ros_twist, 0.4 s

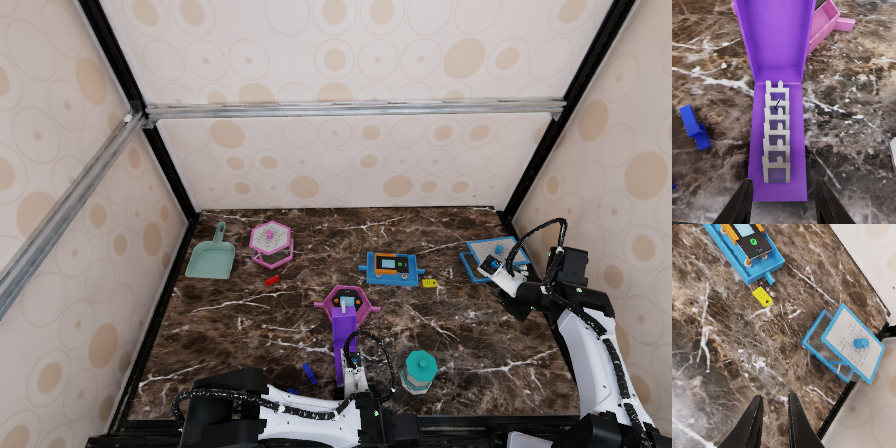R 329 -336 197, 60 23 -77, 69 -62 36, 19. L 141 7 67, 69 6 -72, 11 -99 1, 42. Camera -109 38 907, 67 2 -74, 2 -100 -1

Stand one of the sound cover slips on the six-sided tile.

right_twist: {linear: {x: -0.001, y: 0.000, z: 0.000}, angular: {x: 0.00, y: 0.00, z: 0.00}}
right_gripper: {position: 0.019}
left_twist: {linear: {x: -0.013, y: -0.001, z: -0.027}, angular: {x: 0.01, y: -0.05, z: 0.00}}
left_gripper: {position: 0.042}
